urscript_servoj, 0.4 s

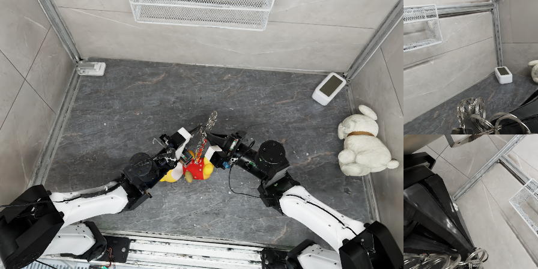R joints 36 76 34 43 -26 -45, 291 -12 265, 49 87 1, 61 -35 71, 1. L joints -45 79 28 59 -5 13, 301 24 259, 76 -64 11, -61 -76 -20, 2. Camera -47 -12 924, 46 2 -89, 8 -100 1
servoj([0.6239, 1.3310, 0.5945, 0.7424, -0.4464, -0.7880]) # right
rq_move(251) # right
servoj([-0.7891, 1.3824, 0.4822, 1.0287, -0.0908, 0.2321]) # left
rq_move(250) # left

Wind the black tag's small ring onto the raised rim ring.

servoj([0.6271, 1.3233, 0.5993, 0.7473, -0.4259, -0.7917]) # right
rq_move(255) # right
servoj([-0.7914, 1.3834, 0.4800, 1.0224, -0.0965, 0.2310]) # left
rq_move(255) # left
